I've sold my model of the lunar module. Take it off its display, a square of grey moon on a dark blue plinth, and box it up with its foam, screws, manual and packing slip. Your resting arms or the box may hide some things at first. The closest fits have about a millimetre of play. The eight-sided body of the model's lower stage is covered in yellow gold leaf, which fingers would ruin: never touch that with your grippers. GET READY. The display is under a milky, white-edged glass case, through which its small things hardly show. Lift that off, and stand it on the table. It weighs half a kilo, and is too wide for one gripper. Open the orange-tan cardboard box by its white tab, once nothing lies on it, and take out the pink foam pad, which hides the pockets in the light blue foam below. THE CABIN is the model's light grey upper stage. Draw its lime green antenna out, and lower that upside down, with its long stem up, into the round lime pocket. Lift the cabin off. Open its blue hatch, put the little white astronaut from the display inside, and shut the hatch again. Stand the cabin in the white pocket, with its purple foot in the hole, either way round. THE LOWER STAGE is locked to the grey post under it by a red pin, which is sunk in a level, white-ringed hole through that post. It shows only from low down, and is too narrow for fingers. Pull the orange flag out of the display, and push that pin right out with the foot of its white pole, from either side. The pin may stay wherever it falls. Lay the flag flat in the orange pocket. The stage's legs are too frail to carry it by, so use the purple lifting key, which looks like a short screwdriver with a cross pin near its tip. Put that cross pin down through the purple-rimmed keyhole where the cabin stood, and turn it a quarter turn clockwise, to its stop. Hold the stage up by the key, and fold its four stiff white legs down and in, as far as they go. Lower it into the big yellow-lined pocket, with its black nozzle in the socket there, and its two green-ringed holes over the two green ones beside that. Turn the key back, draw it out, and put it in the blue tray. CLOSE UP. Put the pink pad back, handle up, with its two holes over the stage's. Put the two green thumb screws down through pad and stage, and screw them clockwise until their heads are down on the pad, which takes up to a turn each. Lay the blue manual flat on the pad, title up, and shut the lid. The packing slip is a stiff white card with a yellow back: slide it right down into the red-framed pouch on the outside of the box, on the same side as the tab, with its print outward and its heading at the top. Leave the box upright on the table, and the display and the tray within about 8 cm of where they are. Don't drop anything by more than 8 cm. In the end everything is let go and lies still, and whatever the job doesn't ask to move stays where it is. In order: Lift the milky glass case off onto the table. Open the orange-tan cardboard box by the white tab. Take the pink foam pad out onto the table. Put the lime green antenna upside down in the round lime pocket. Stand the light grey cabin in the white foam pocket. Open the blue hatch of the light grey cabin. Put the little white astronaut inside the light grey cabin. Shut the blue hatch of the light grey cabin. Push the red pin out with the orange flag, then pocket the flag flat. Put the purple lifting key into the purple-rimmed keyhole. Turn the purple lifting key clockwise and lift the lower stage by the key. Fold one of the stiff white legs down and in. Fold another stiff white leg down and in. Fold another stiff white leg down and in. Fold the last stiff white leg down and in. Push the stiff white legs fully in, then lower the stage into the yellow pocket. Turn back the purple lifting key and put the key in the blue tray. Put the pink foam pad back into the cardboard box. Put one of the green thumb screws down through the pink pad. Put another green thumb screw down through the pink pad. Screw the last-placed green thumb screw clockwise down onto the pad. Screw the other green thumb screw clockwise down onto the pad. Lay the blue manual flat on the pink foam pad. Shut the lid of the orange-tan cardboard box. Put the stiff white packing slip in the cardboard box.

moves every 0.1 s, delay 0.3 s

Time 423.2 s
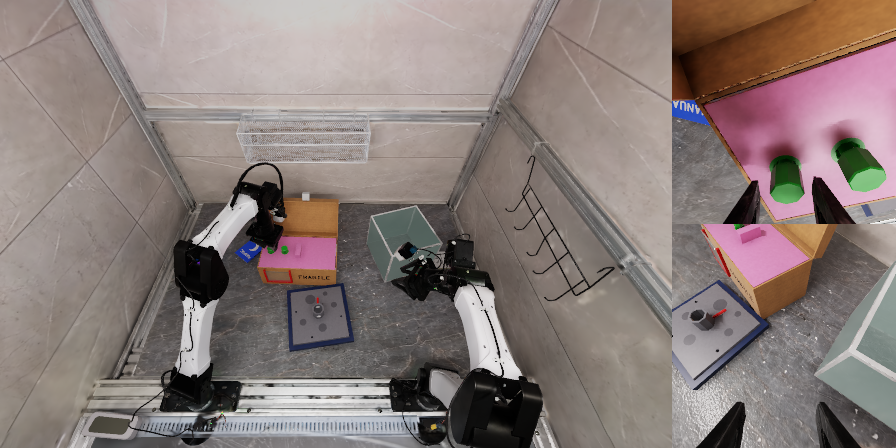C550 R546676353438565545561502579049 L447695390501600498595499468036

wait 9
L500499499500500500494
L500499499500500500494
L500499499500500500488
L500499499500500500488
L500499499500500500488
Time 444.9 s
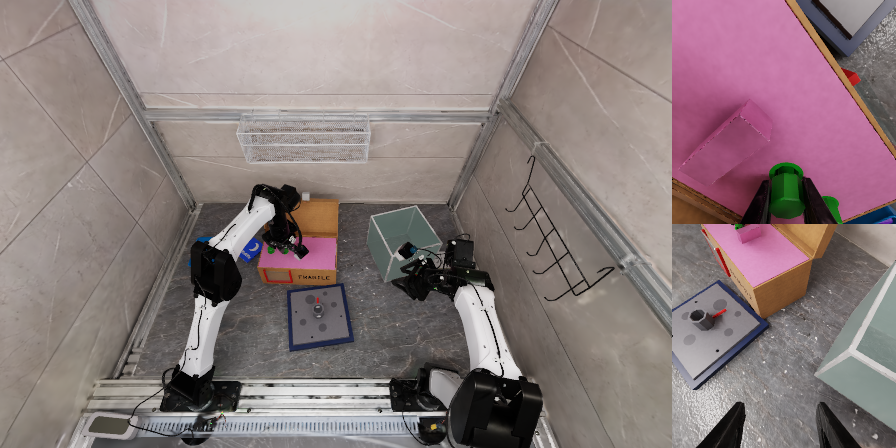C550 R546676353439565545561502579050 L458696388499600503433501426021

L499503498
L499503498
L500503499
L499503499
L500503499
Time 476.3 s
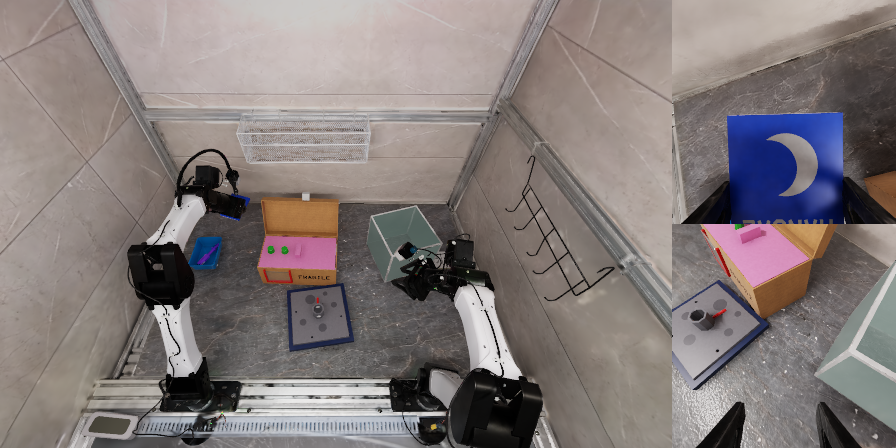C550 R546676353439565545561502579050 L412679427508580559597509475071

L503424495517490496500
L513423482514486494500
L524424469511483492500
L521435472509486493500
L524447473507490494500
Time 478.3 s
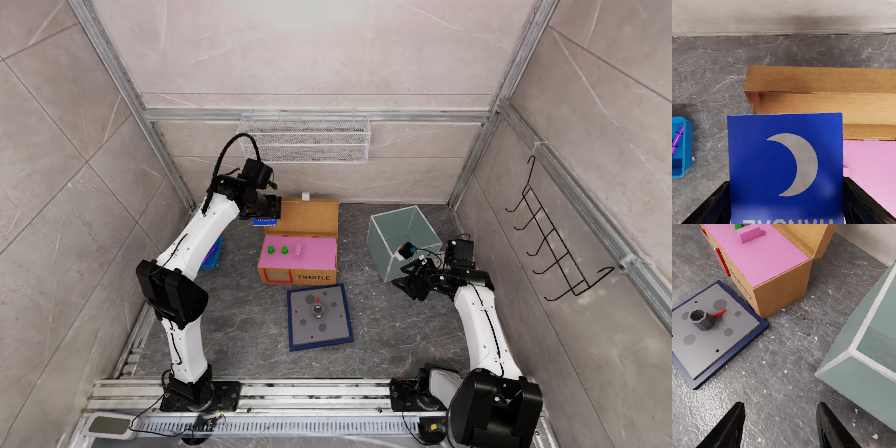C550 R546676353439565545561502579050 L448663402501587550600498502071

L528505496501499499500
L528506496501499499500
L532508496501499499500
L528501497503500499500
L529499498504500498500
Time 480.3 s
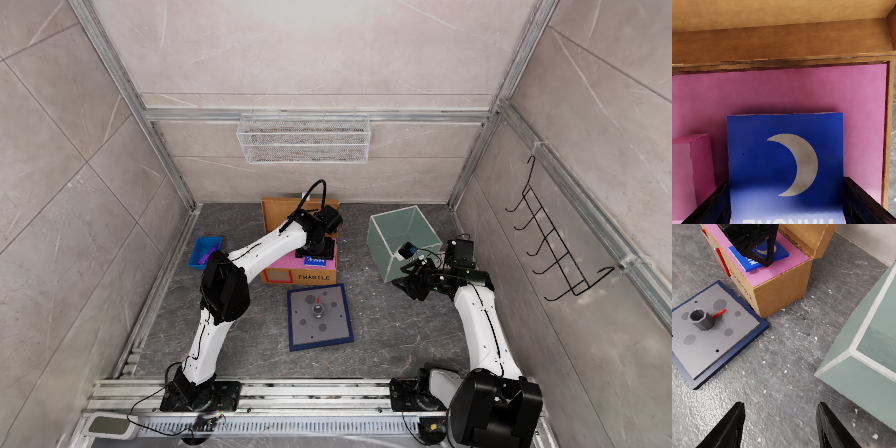C550 R546676353439565545561502579050 L486697387498595531600503495071

L503496504505500497500
L502499503505500498500
L502501502504500498500
L502501502504500499500
L502501502503500499500
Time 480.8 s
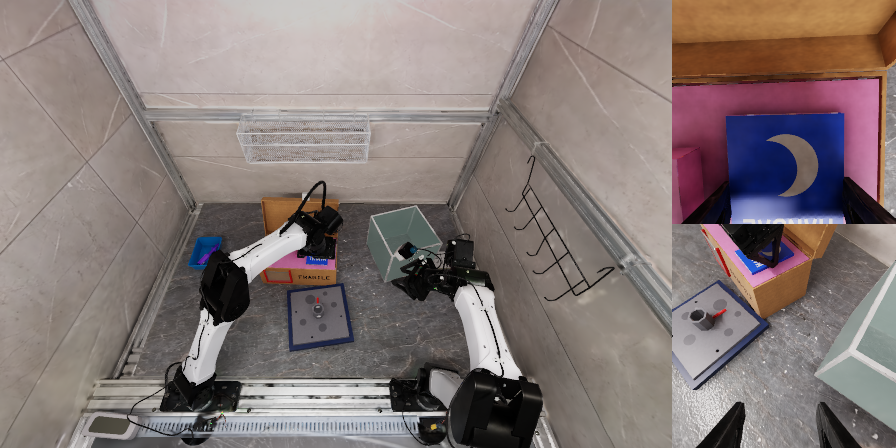C550 R546676353439565545561502579050 L487698389500594534600501496071

L502501502
L502501502
L502501502
L502501502
L502501502
L502501502
L501501502
L502501502503500499514
L502501502503500499514
L502501502502500499509
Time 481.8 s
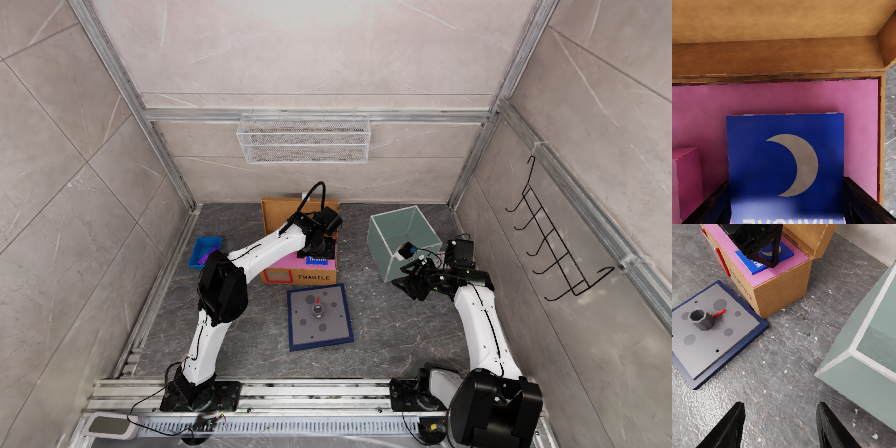C550 R546676353439565545561502579050 L487698389501594535600500496071

L500500500500500500500
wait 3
R507504500495507500500 L501488500
R514508500489513501500 L500476500
R523513500482521502505 L498465507504500499500
R528516500477527502505 L496456513509500497500
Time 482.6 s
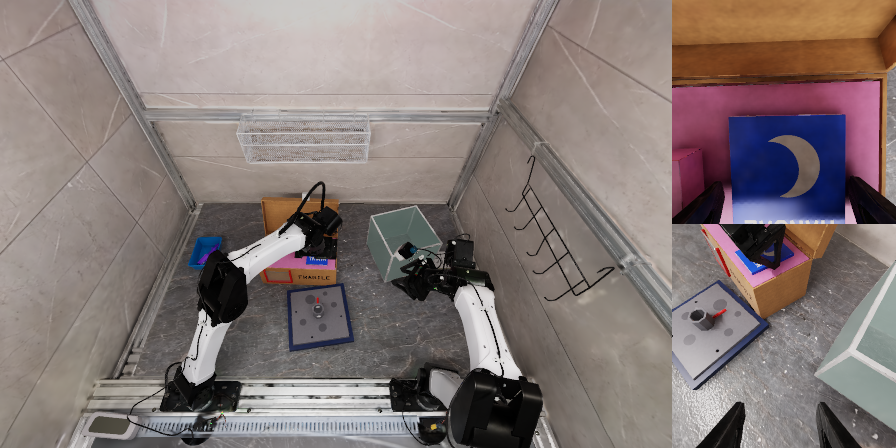C550 R546676354439565545561502579050 L487698389500594535600501497084

R532516501474532502540 L491450526517501496495
R533513502473535502540 L486443537524501496495
R535510504474538502523 L482426550532500495493
R535509505474539502500 L480412556537500494493
R536509506475540502500 L483410554538500495493
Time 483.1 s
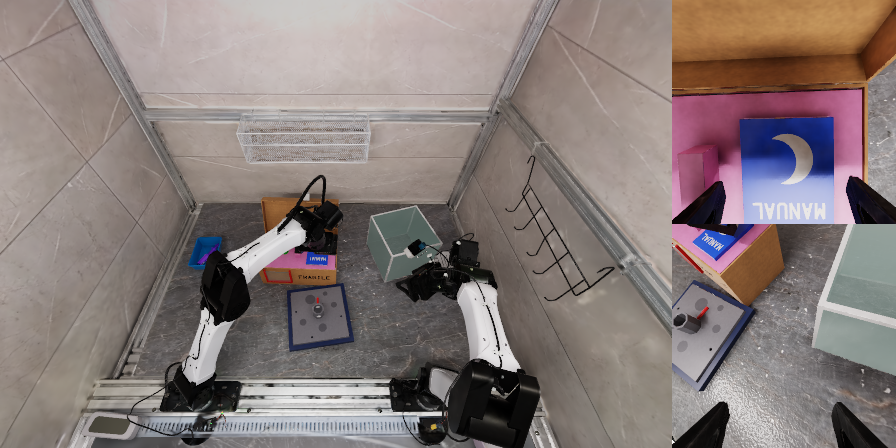C550 R554681354449573545579520558082 L487692391500593537600502496081

R536509507476541502500 L484414549536500496493
R536512506477542502500 L487429544531500497493
R536514504478543501500 L488440541528499498493
R538517501478543501500 L489450536524499498493
R539519499478543501500 L491457533521499498493
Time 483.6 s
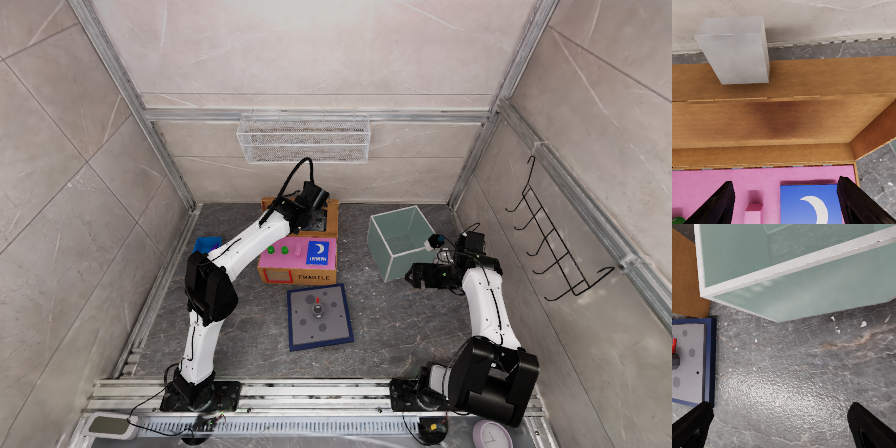C550 R565685358466585540594533509094 L481674408502577563600500496068

R539521496478543501500 L494467530517499498493
R538522494478542500500 L496476528514499498493
R538521493479542499500 L498484528511499498493
R538520493479542499500 L499486529510500497493
R539518496480543497500 L499483523509500497493
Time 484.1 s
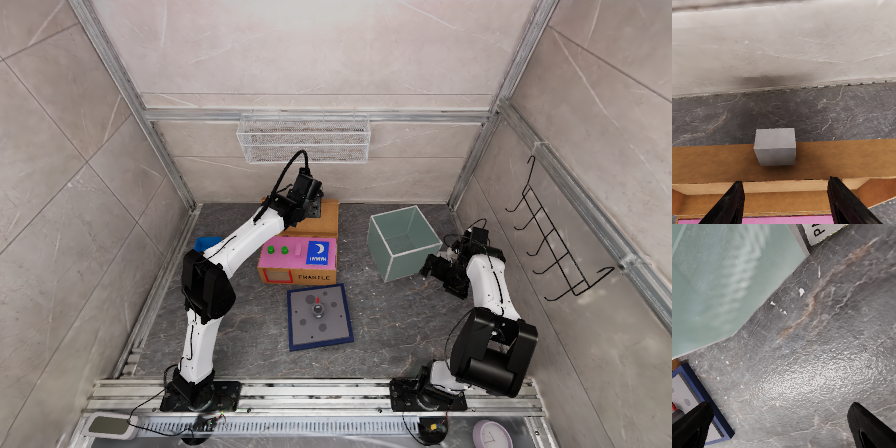C550 R578693360480594528583531454094 L478666419502566575600501496055

R539516499481543496500 L498481517508500497493
R538512509483542493500 L497480514508500497493
R537508517485542491500 L497480513508500497493
R532504525489538490500 L497480513508500497500
R528501528491534489500 L497480513508499496500
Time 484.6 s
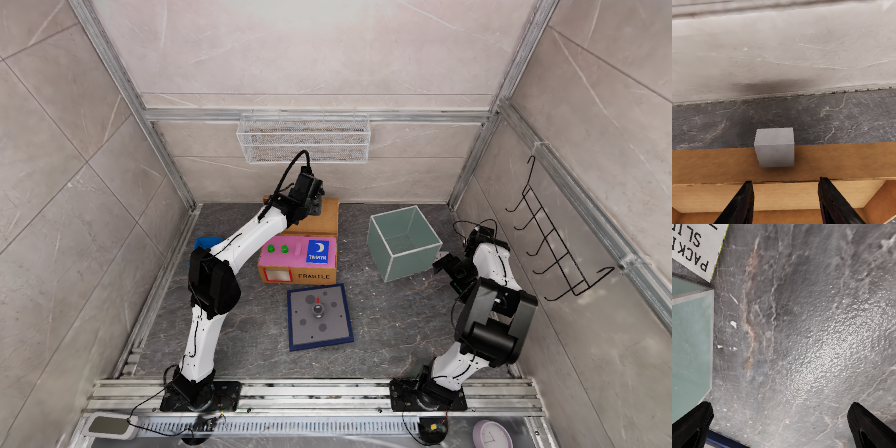C550 R592701361490599512549516414094 L478668423502564577600502496042

R520500525494527490500 L498480512508499496500
R514499522495522491500 L498481511508499496500
R510502517495517492500 L499485507506499497500
R509504517495514493500 L501489503504500499500
R507509518495509494500 L502495497
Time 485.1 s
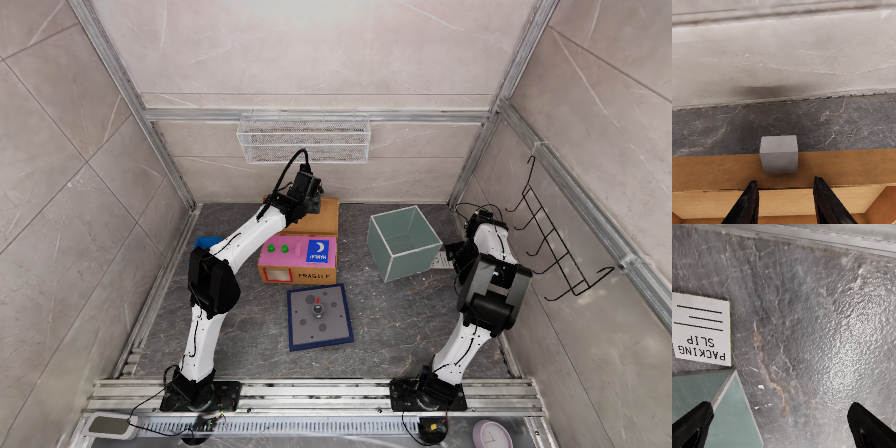C550 R603702375502600506511506401094 L477666425502562578600501496037

R505511517495506496500 L504498494
R504513517495503496500 L504499494
R504513518495502497500 L502499495
R503512519495502497500 L501499495
R503513519496501497500 L501499496
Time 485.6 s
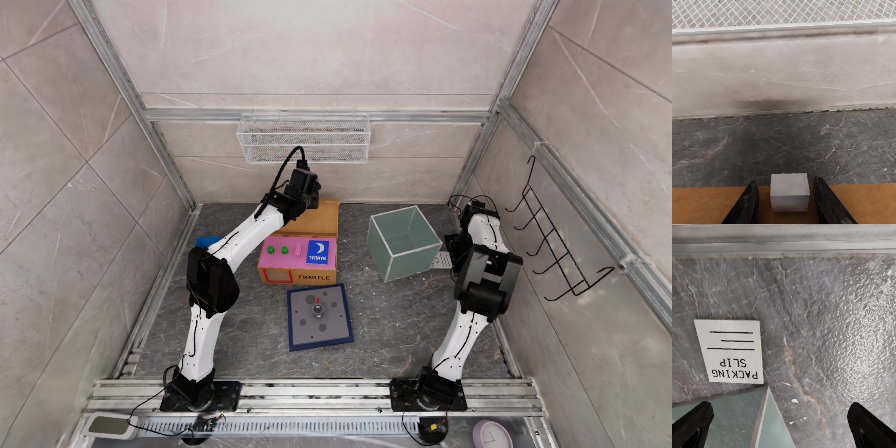C550 R605704385506600505499506400094 L476664428503558581600499497037

R502513517495501497500 L501499496
R502514516495501497500 L500499496
R502514518495501497500 L500498497
R502514517495501497500 L499497498
R502511508495501497500 L499497499
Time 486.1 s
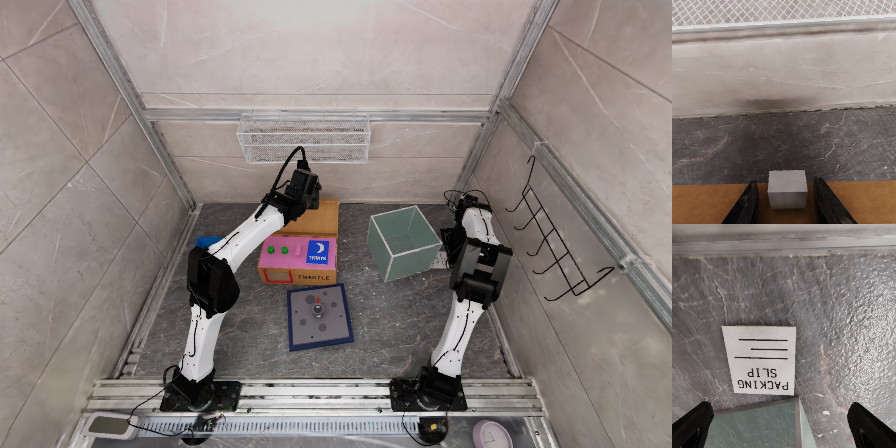C550 R605708395506600506498506400094 L477664428503559581600500497037

R501508499494501497500 L499497499
R502505493494501497500 L500497499
R503504494495501497500 L499497500
R503505494495501496500 L499497500
R503506494495500496500 L500498500
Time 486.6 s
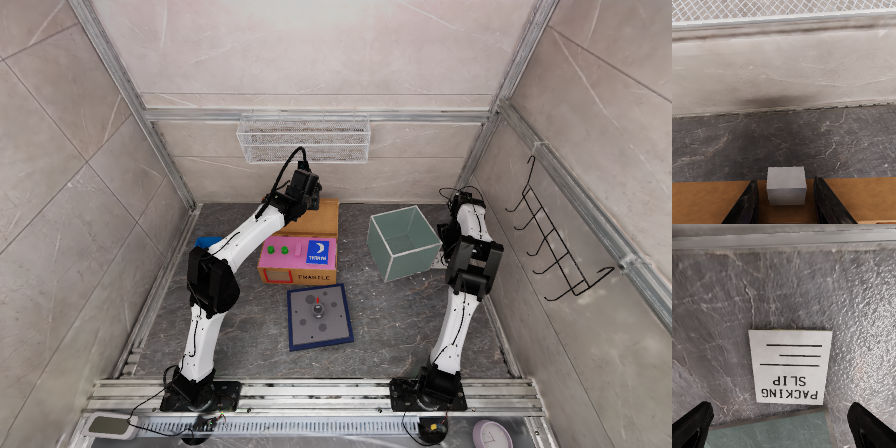C550 R604711402506600506497506400094 L477664427502559581600500497037

R502505495496500497500
R502503497497500498500
R502501499
hold
hold
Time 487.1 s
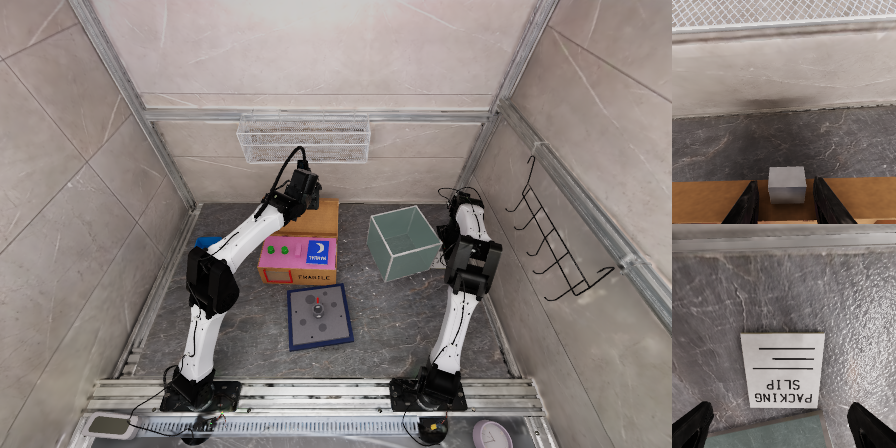C550 R605712401508600502497502400094 L477663427502559581600500497037

hold
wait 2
L500500500500500499495
L500500500500500499495
L500500500500500499494
L500500500500500499494
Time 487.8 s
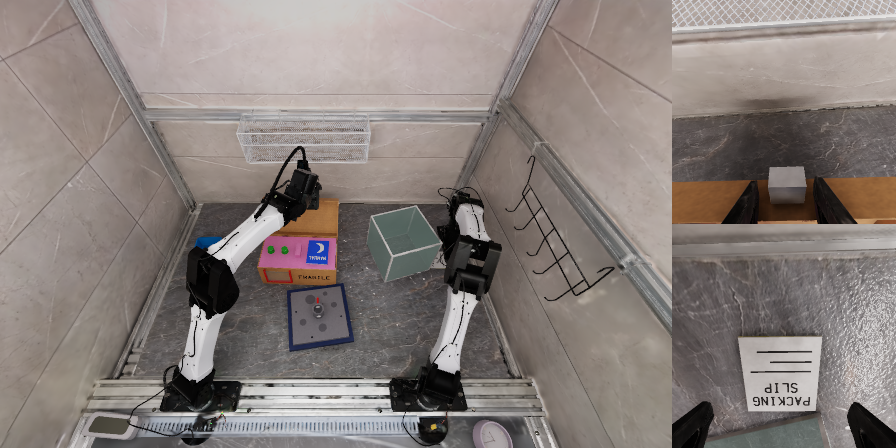C550 R605712400509600501497501400094 L477663427502559581600500497036

L500500500500500499494
L500500500500500499494
L500500500500500500494
L500500500500500500494
L500500500500500500495
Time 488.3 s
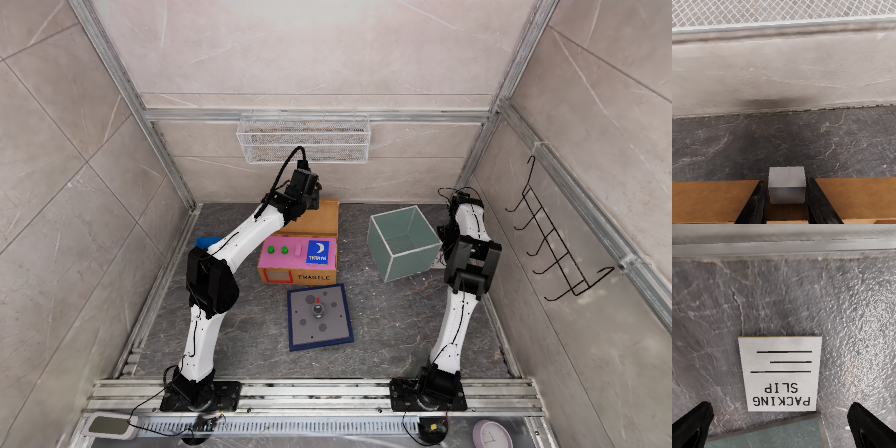C550 R605712400509600501497501400094 L477663427503559581600500497025

L500500500500500500495
L500500500500500500507
hold
hold
hold
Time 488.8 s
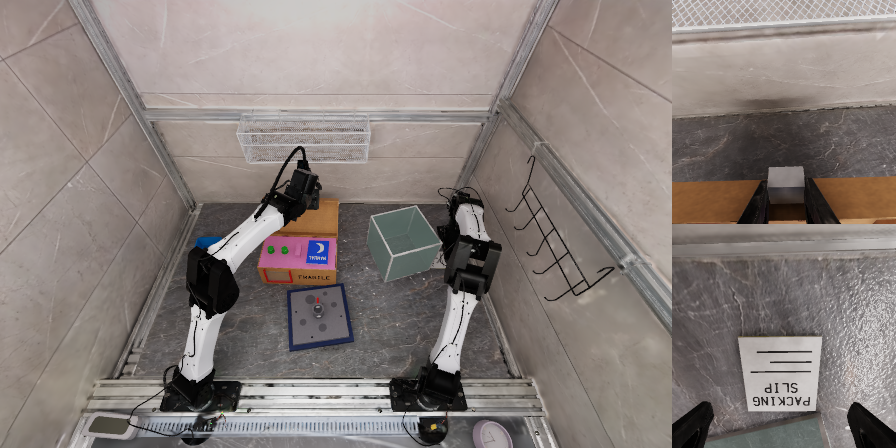C550 R605712400509600501497501400094 L477663427503559581600500497024

L499498491
L499495482
L498492473
L498492468498499500500
L498495461497499500500
L497497457497498500500
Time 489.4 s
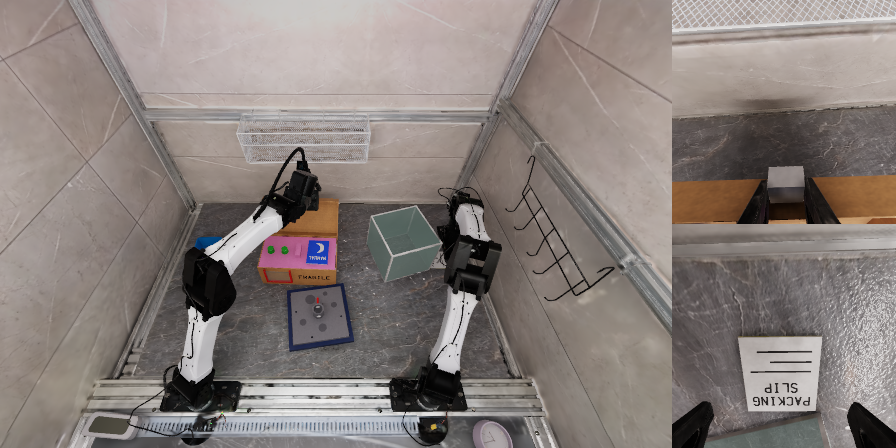C550 R605712400509600501497501400094 L477662425504557582600499496024

L498500465498498501500
L498505465498498501500
L498509463498498501500
L498509467498498501500
L498514465497498501500
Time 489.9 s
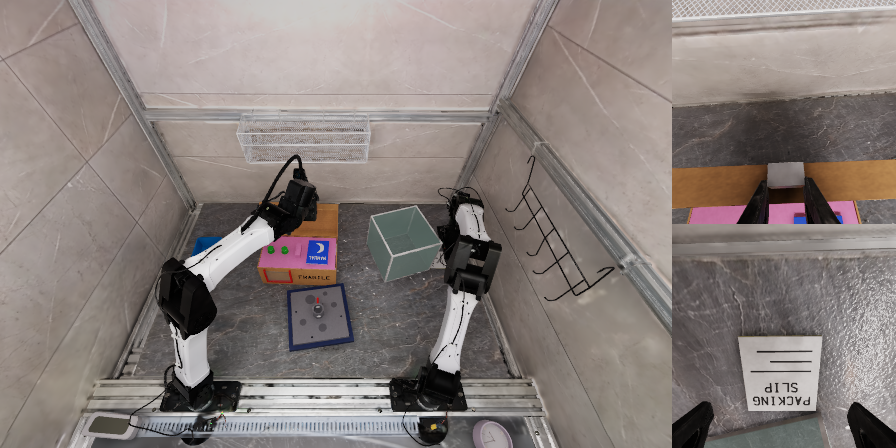C550 R605712401509600501497501400094 L476659411504558582600499496024

L498518464497498501500
L498518468497498501500
L498524466496498501500
L499528467497498501500
L499527471496498502500
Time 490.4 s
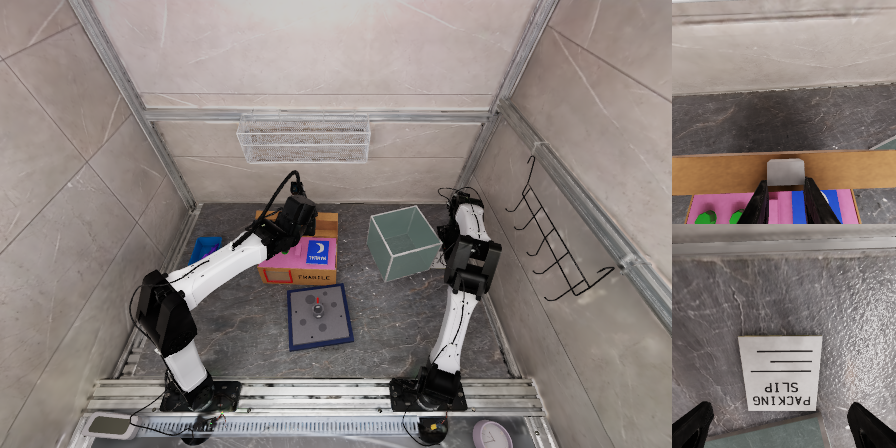C550 R605712401509600501497501400094 L476660397504557582600498496024

L498532470496499502500
L499537471496499503500
L499537473495499503500
L499542474494499504500
L499547475494499504500
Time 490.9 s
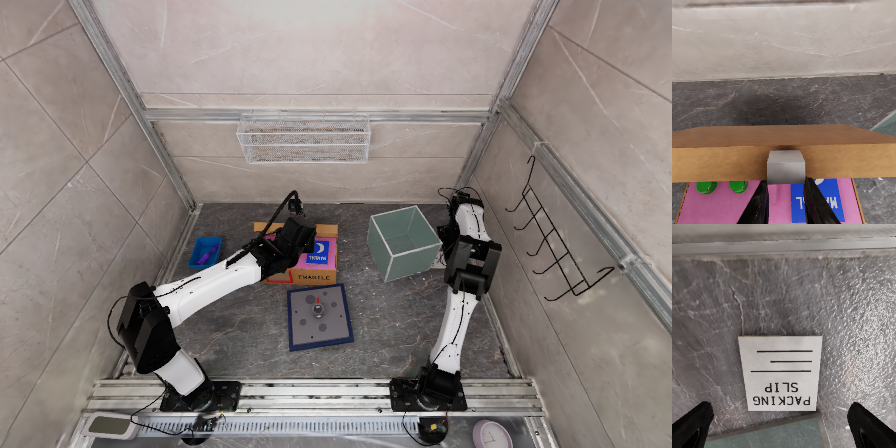C550 R605712401509600501497501400094 L476665386504556583600497497024

L499546477494500504500
L499551480494500504500
L500539487498499501507
L502531490
L500500500500500500500
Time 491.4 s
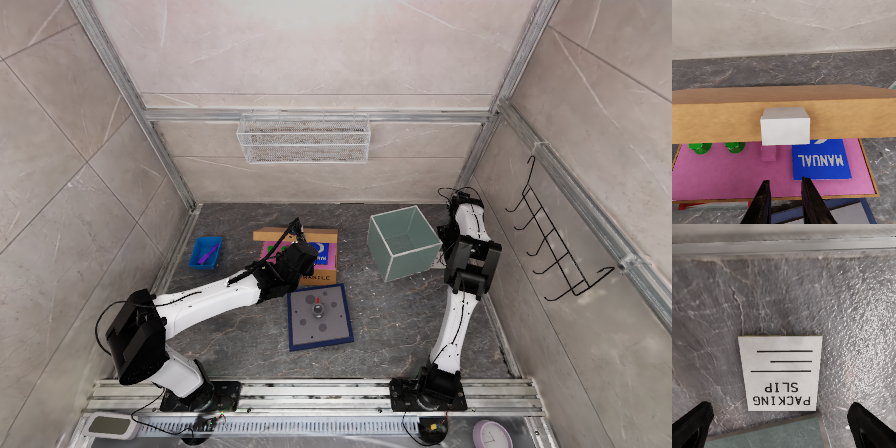C550 R605712401509600501497501400094 L475678375504559581600499496021

L500500500500500500507
L500498501
L501502500
L500505501499500501507
L500505501
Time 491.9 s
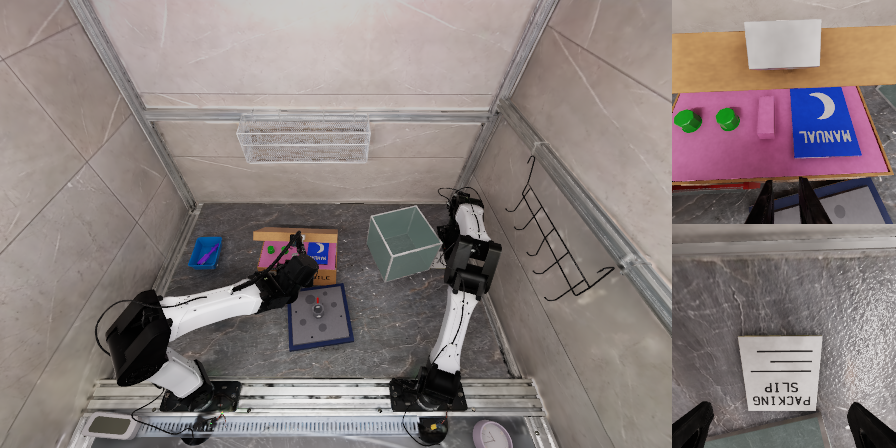C550 R605712401509600501497501400094 L475684372504560580600499495016

L500505501
L500505501499500502507
L500505501499500501537
L500505501499500501538
L500505500499500501520
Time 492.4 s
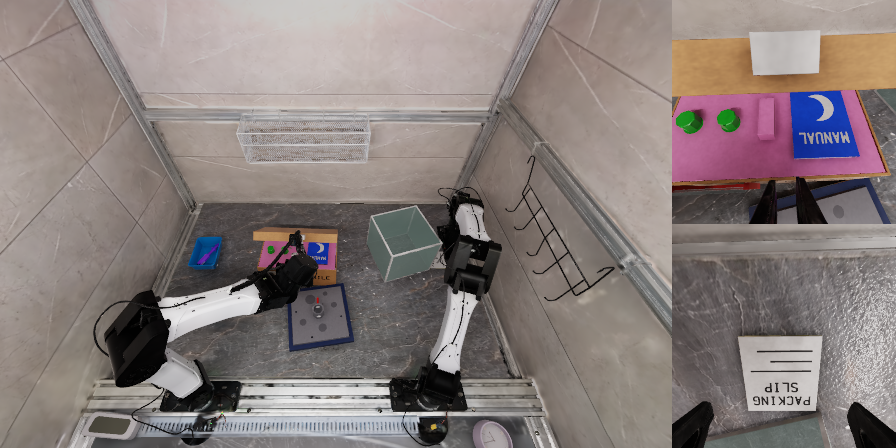C550 R605712401509600501497501400094 L475684372505560580600499495013

L501505500
L501505500
L501504500
L500502500
hold
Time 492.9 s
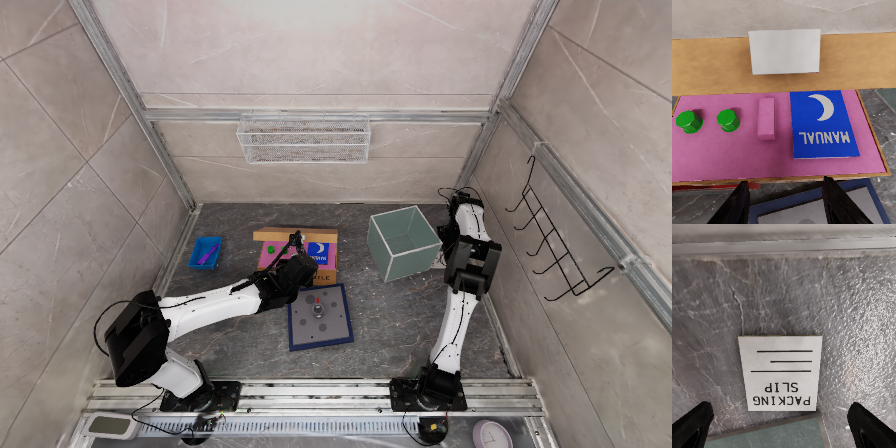C550 R605712401509600501497501400094 L475684372505560580600499495049

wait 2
L501487503
L501474507500499501500
L502460510
L500453512501499501500
L495462511
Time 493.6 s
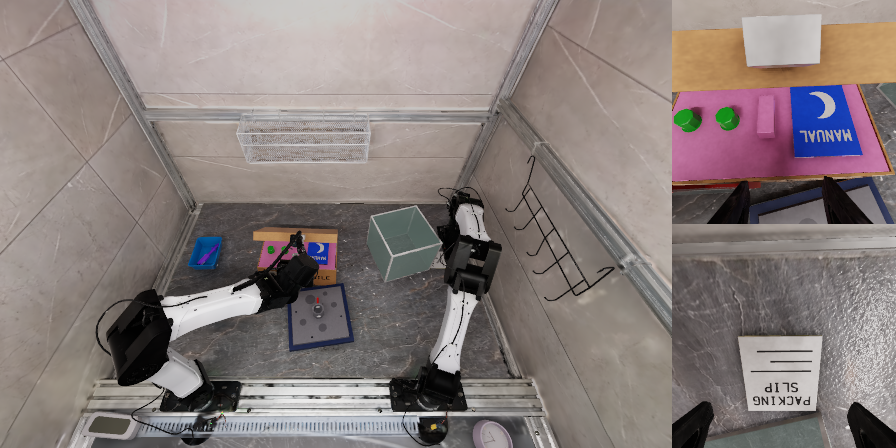C550 R605712401509600501497501400094 L476684372504561579600500495049

L493472510499499505500
L493485511498499505500
L495492512497499505500
L495500513498500504495
L497503513498500503495
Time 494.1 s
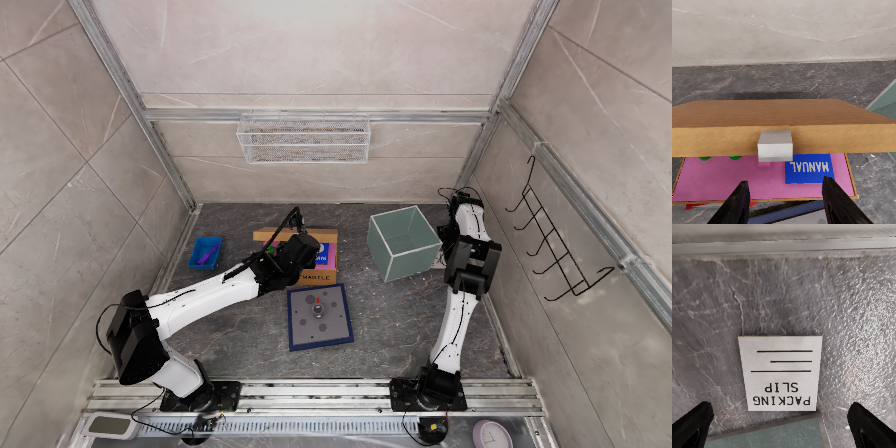C550 R605712401509600501497501400094 L477667377505558581600497497049

L497504511499501502495
L500502511500501501494
L500499511501501500494
L501498511
L501499512
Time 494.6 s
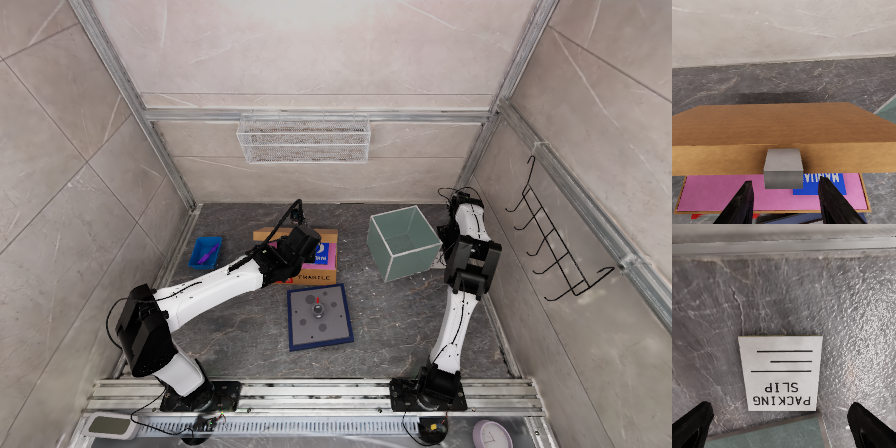C550 R605712401509600501497501400094 L476669381501561580600501498043

L501498511
L501497508
L501495506
L501494505
L501494504
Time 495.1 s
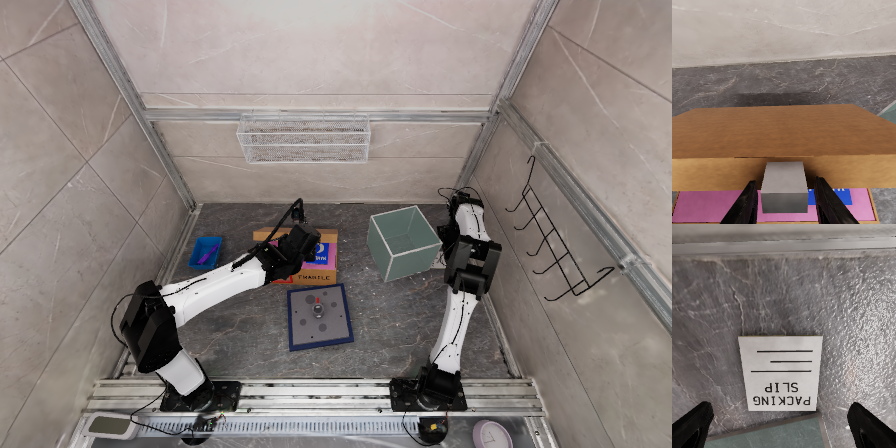C550 R605712401509600501497501400094 L476671384501561579600501498038

L500494504
L500495504
L500495503
L501497502
hold
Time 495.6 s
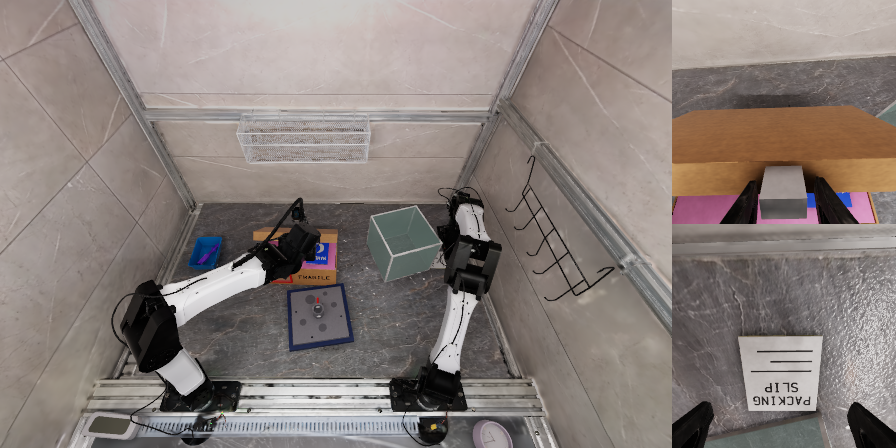C550 R605712401509600501497501400094 L476670384502560580600501497038

hold
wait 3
L500500500500500500495
L500500500500500500495
L500500500500500500494
L500500500500500500494
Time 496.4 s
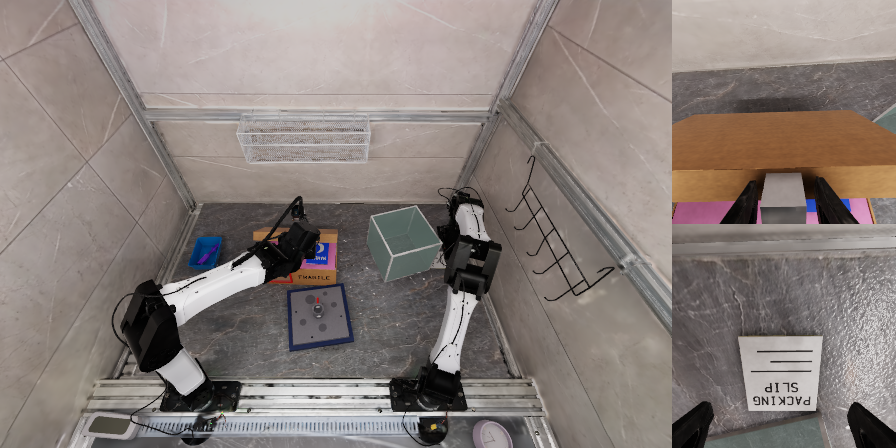C550 R605712401509600501497501400094 L476669385502560580600501497037

L500500500500500500494
L500500499500500500494
L500500500500500500494
L501500499500500500494
L502500499500501500494
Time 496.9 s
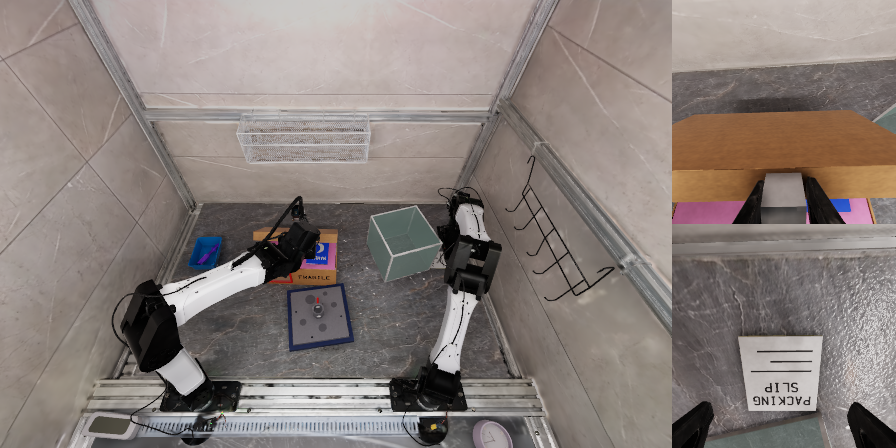C550 R605712401509600501497501400094 L476669385502560580600501497027

L501500499500501500495
L501500500500500500495
L501500499500501500507
hold
hold
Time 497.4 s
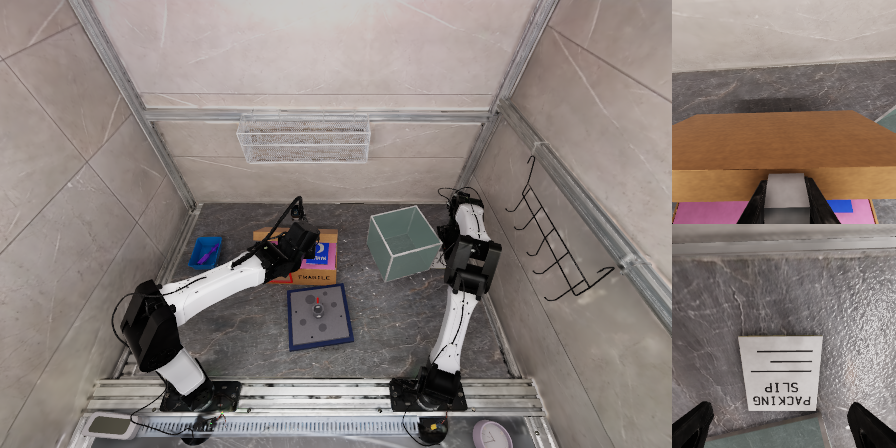C550 R605712401509600501497501400094 L476669385501560580600501498024

hold
L500505491
L500510482
L498522474
L498532467
L498529471
L498534472497500501500
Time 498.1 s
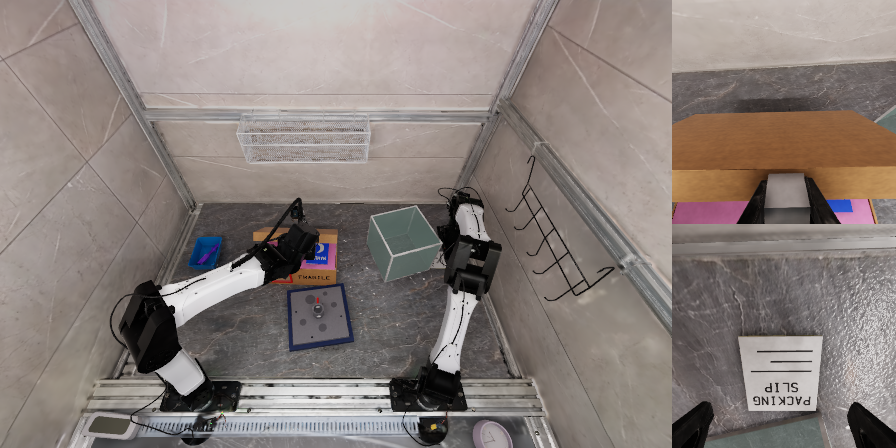C550 R605712401509600501497501400094 L476670384502558581600500498024

L498537474497500501500
L498537475496500501500
L498538478495500501500
L498536482495500501500
L498539482494500501500
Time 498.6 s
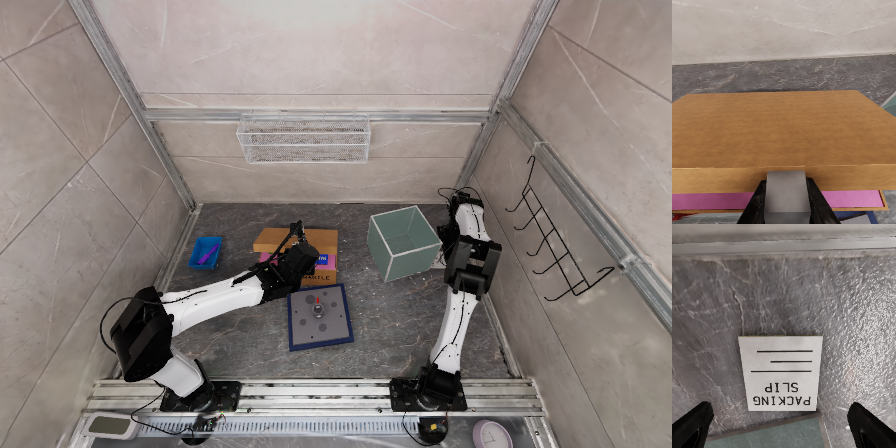C550 R605712401509600501497501400094 L476679377502555583600500498024

L498539483494500501500
L498533486494500501500
L498533487494500502500
L498531488494500501500
L498533488494500501500
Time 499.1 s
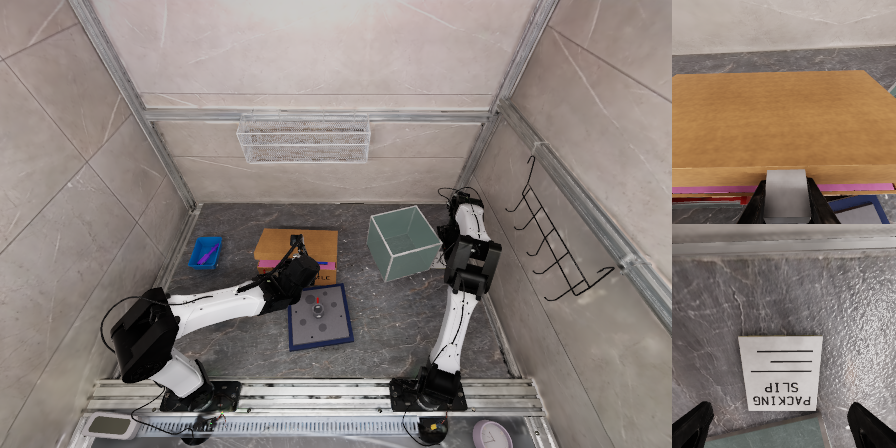C550 R605712401509600501497501400094 L475685374502555584600500498024

L498533489494500501500
L498532490494500501500
L498531490494500501500
L498528491494500501500
L498525492494500501500
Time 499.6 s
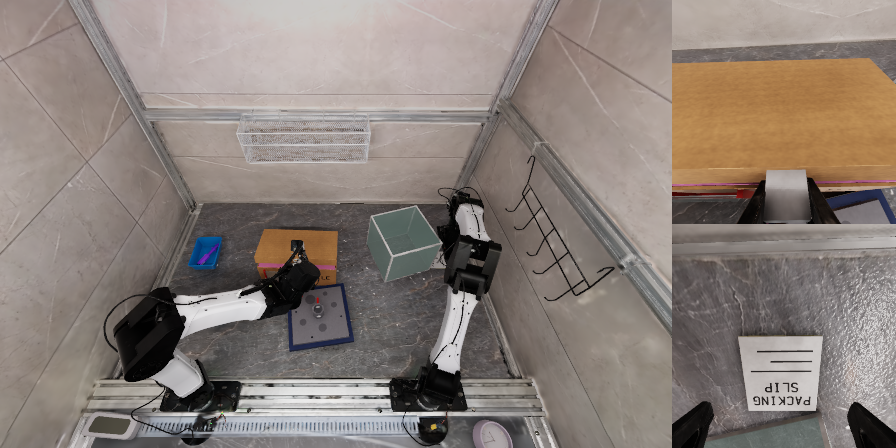C550 R605712401509600501497501400094 L475689373502555584600500497024

L498522492494500501500
L498521493495500501500
L498521493495500501500
L498520493495500501500
L498520493495500501500
